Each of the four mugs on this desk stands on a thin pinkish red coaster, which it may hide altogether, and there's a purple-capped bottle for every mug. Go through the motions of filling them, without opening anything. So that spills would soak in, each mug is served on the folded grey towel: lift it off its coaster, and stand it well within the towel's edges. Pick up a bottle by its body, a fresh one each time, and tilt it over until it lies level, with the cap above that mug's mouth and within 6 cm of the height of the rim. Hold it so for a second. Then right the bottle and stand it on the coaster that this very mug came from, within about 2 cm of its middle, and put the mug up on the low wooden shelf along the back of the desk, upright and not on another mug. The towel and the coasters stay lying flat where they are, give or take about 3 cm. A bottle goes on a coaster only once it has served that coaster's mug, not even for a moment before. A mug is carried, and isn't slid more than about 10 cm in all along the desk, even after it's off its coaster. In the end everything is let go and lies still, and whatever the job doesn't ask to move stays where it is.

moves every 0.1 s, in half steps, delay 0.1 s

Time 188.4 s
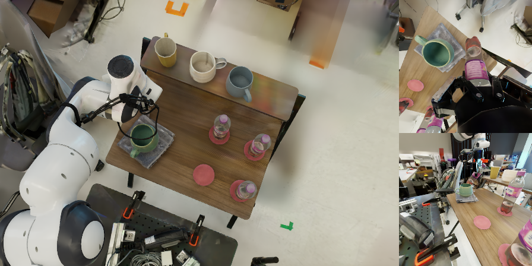C576 R448774349498599510478490597060e426661236

R430502424486502556490
R435502423486502556490
R439502422484502556490
R443502419484502556490
R450502418484502556490
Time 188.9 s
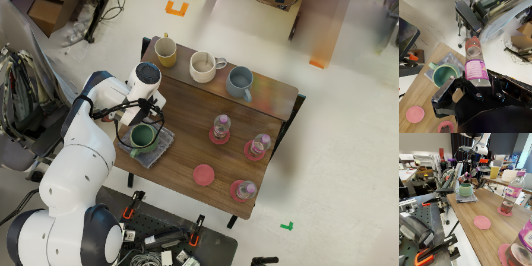C576 R435776340463593502483491598060e435659235

R458502417484504554490
R462502418484504554490
R470504417485506550490
R475508422486506546490
R483510438488504532490
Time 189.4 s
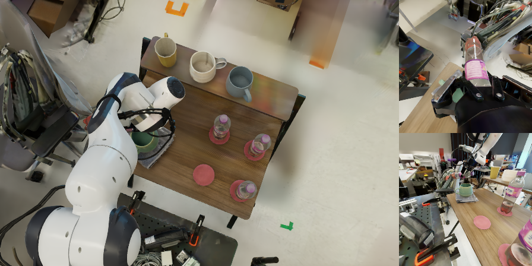C576 R427776329435575495487496599060e444659235

R488516445492504523490
R488518451493502517490
R488520453494502513490
R492520456494502511490
R495518459494502509490
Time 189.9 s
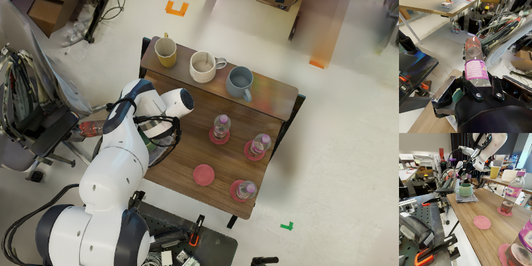C576 R424777323425566493489498599060e448660235

R498516463495502507490
R498516463497502506490
R498516463497502506490
R498518463497502504490
R500514467
